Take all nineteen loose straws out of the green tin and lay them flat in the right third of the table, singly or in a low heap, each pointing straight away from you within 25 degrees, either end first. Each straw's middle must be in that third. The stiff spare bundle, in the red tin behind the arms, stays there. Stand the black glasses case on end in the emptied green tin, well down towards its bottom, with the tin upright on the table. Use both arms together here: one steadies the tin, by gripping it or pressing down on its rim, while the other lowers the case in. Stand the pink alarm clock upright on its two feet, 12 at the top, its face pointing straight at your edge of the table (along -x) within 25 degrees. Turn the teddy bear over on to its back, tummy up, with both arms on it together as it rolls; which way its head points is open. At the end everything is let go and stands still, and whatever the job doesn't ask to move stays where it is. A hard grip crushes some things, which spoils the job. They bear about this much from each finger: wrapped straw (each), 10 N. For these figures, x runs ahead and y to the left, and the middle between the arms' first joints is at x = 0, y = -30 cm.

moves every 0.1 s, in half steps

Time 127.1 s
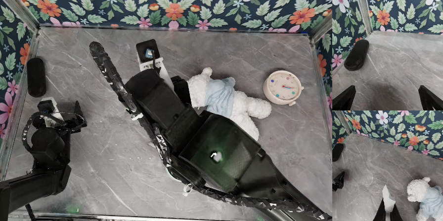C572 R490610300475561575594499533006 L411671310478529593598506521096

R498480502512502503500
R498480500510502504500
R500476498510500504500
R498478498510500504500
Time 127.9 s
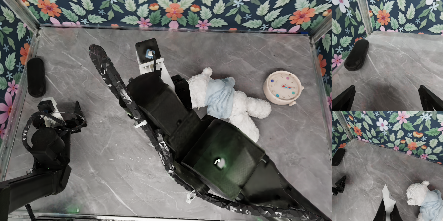C572 R490607300474557578595499532006 L411671310478529593598506521096

R500506502
R500506500
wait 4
R502494502
R502486502500502500500
R506464506504504502500
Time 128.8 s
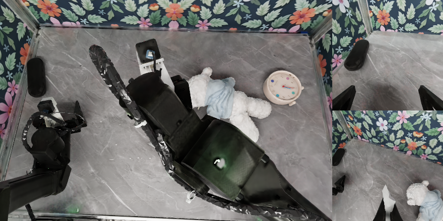C572 R490606300474556578595499532006 L411671310478529593598506521096

R510444509508506504500
R521424517508498502500
R531418520506488498500
R569442517502468494500
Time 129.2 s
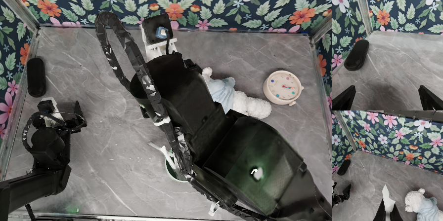C572 R493589301469548582594502534006 L411671310478529593598506521096

R603472509496452490500
R624518488491446488500
R621522470496444496500
R606538455498448500500
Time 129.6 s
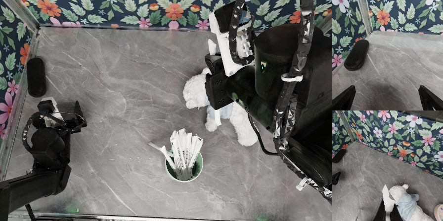C572 R520592303462554575589499546006 L411671310478529593598506521096

R592542455502450504500
R586556462494460500500
R586566464486468495500
R586574464476478491500
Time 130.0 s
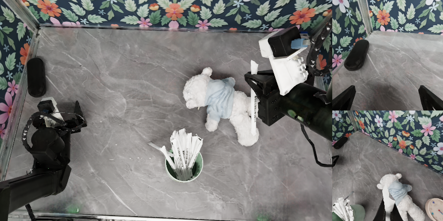C572 R540601298455558568583499555006 L411671310478529593598506521096

R590590454467484488500
R592602447461490486500
R595608443459494484500
R595610441459498486500
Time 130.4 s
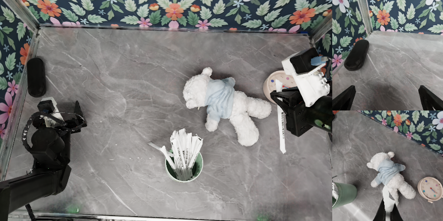C572 R558615293463572558585500553006 L411671310478529593598506521096

R597610441459502486500
R595610443459506488500
R596606447461508488500
R598610451461512486500
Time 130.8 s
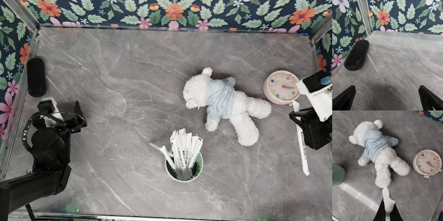C572 R576631286474584547589502546006 L411671310478529593598506521096

R602616453459516486500
R604622457457520488500
R606624461455524488500
R606622467455530488500
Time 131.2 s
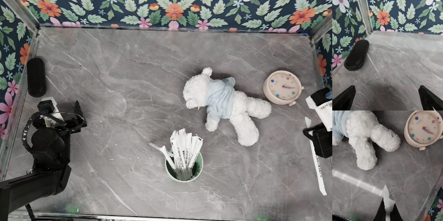C572 R593648280486594532594502534006 L411671310478529593598506521096

R607620469455534486500
R605624475457542488500
R601630477459550490500
R576628492470550495500
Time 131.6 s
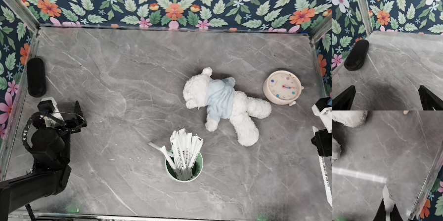C572 R609667277498599515599500515006 L411671310478529593598506521096

R554624503482548501500
R529606515492534502500
R515592521496522502500
R507570518498514504500
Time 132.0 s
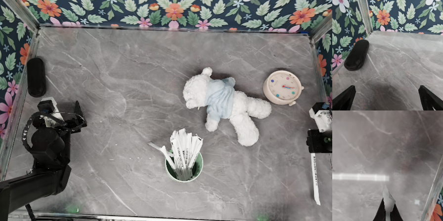C572 R614682279502599511600498500006 L411671310478529593598506521096

R501558514498510504500
R494544506496506506500
R492538500494504508500
R488532497492502508500
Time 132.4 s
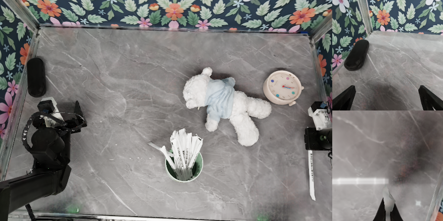C572 R616687281504599513600497497006 L411671310478529593598506521096

R486530493490502508500
R486526491490502508515
R483526489491502510515
R483524487491502510510
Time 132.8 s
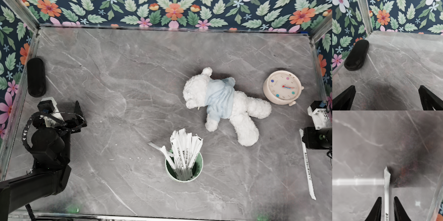C572 R616687282504599513600496497019 L411671310478529593598506521096

R483524485491502510500
R483520485491502510500
R485512489492502508500
R488504493496500506500
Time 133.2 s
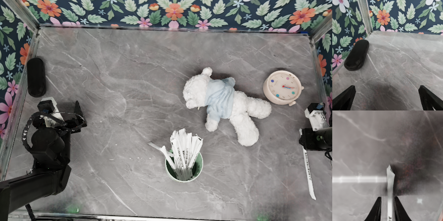C572 R615690281502600509600499496020 L411671310478529593598506521096

R492500496
R496498500
hold
hold
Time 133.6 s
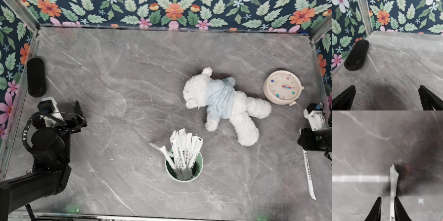C572 R614690280500600509600500496020 L411671310478529593598506521096

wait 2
R502478502
R502460502
R494418500506498502500
R488378503514496503500
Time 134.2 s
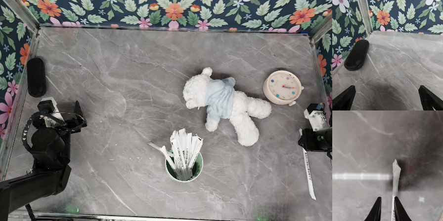C572 R613686280498600508600502496020 L411671310478529593598506521096

R451360488526494507500
R419364472533492510500
R381392452531490513506
R361420441529490513506
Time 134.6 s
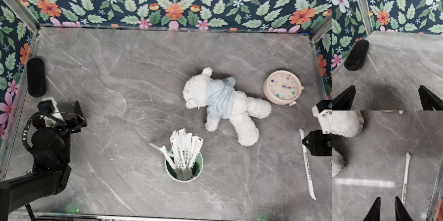C572 R601666276495597524600505502024 L411671310478529593598506521096

R357440439529490511509
R361444443532494506506
R367446448538496502509
R371448450540498500506
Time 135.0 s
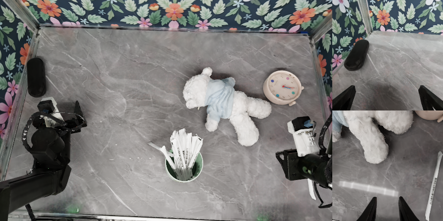C572 R576658265489591539599506514034 L411671310478529593598506521096

R390454455540504498508
R408458464540508496506
R433466475538514496507
R447468485540518496500
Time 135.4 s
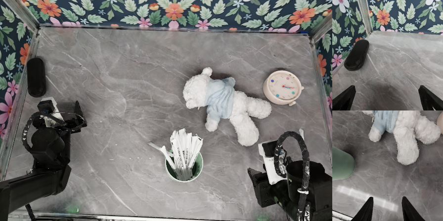C572 R556653256484583553596501527043 L411671310478529593598506521096

R458464496544522498505
R458458504548524500500
R456454510552524503500
R451450512556524507500
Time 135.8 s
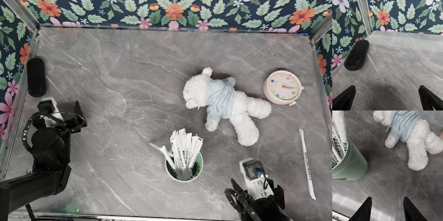C572 R544650250483574565594494533047 L411671310478529593598506521096

R430446511563524511500
R410440508567522517500
R387438514561524523500
R375432520554526531500
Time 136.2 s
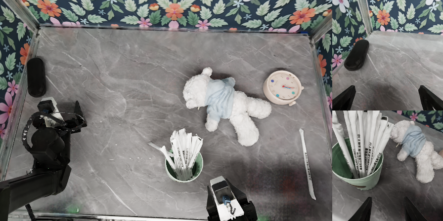C572 R527649247484559579593482533047 L411671310478529593598506521096

R382432538544526542500
R392438549539522550500
R430446550532516546500
R454454546526512537500
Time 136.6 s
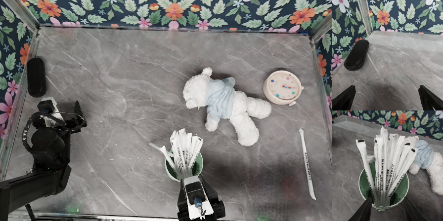C572 R512647251481547586596492525047 L411671310478529593598506521096

R480460535521510525500
R493468524517510515500
R499472518515508511500
R503476516512510507500
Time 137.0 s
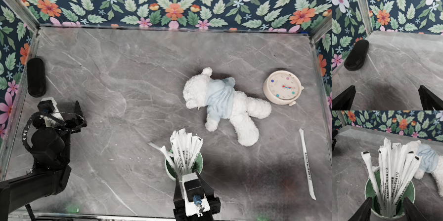C572 R509645253479543588597497525047 L411671310478529593598506521096

R505478516512510507500
R507480516512510505500
R507480514510508505500
R506488508506506504500
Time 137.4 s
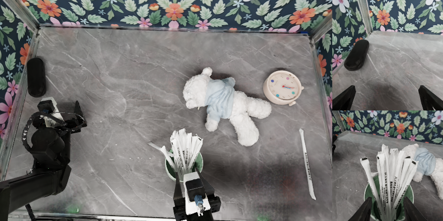C572 R510643255481539590598498522047 L411671310478529593598506521096

R504494504
R504498502
hold
hold
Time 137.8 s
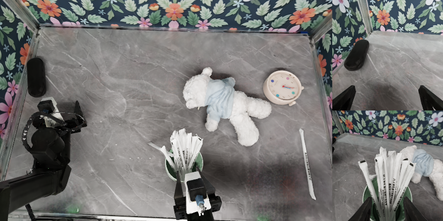C572 R510642255482538591598498520047 L411671310478529593598506521096

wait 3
R498504508
R497510516
R492520534498500500506
R484526547498498500506
